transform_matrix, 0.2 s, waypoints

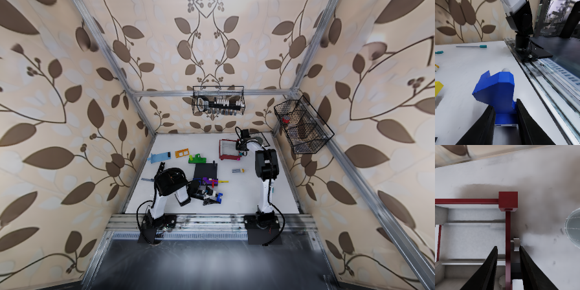R 521 -222 58, 49 14 -86, -1 -99 -17, 34. L 121 -49 32, -17 -95 -25, -98 18 -1, 31. Camera -140 -64 896, 64 2 -77, 1 -100 -2
right matrix: 0.872 -0.010 0.490 0.521 -0.090 -0.986 0.139 -0.222 0.482 -0.166 -0.860 0.058; gripper: 0.034
left matrix: -0.057 -0.983 -0.173 0.121 -0.241 0.182 -0.953 -0.049 0.969 -0.013 -0.248 0.032; gripper: 0.031

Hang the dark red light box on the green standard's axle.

right matrix: 0.869 -0.013 0.495 0.532 -0.094 -0.986 0.139 -0.220 0.486 -0.167 -0.858 0.045
left matrix: -0.058 -0.983 -0.174 0.122 -0.244 0.182 -0.953 -0.049 0.968 -0.013 -0.250 0.031; gripper: 0.000
